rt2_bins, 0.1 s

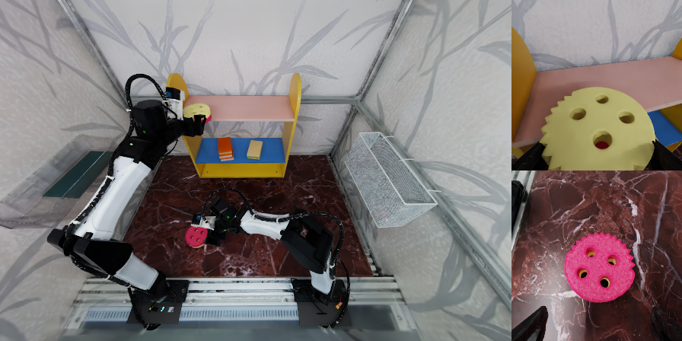R 206 147 81, 0 70 -71, 100 0 0, 95. L 495 169 456, 94 -27 -18, -28 -96 2, 82. Camera -50 -59 799, 64 0 -77, 0 -100 0

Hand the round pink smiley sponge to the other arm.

0 128 128 128 128 128 128 1 128 128 128 128 128 128 85
